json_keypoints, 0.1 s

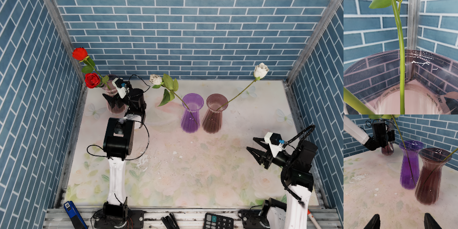R 225 -227 250, 62 76 -18, 77 -63 -1, 46. L 562 378 169, 59 81 1, 81 -59 1, 91. Camera -224 94 1158, 54 0 -84, 0 -100 0
{"right": {"points": [150.8, -318.2, 271.8, 199.6, -205.7, 250.3, 251.0, -247.7, 249.7]}, "left": {"points": [492.2, 280.3, 168.0, 607.6, 345.1, 169.1, 517.3, 410.2, 168.3]}}

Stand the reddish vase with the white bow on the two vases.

{"right": {"points": [150.8, -318.2, 271.7, 199.5, -205.7, 250.2, 251.0, -247.7, 249.5]}, "left": {"points": [493.2, 279.8, 164.3, 593.9, 354.3, 163.9, 536.8, 397.2, 163.6]}}
